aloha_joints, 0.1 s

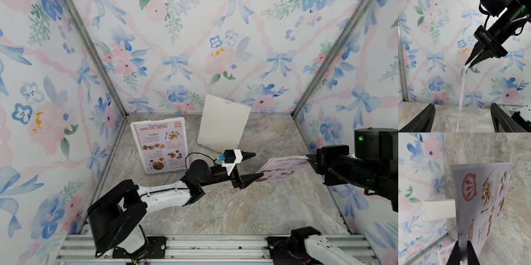R joints 11 57 93 -83 2 92, 205 -275 355, 68 10 -73, -72 -9 -69, 8. L joints -55 92 46 65 27 -7, 203 -112 315, 12 -95 28, -99 -13 0, 69. Camera -51 74 797, 63 0 -78, 0 -100 0
[-0.954, 1.614, 0.805, 1.127, 0.466, -0.128, 0.75, 0.184, 0.992, 1.618, -1.441, 0.027, 1.600, 0.09]

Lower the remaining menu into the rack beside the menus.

[-0.954, 1.616, 0.804, 1.128, 0.458, -0.130, 0.76, 0.182, 1.003, 1.638, -1.453, 0.029, 1.598, 0.00]
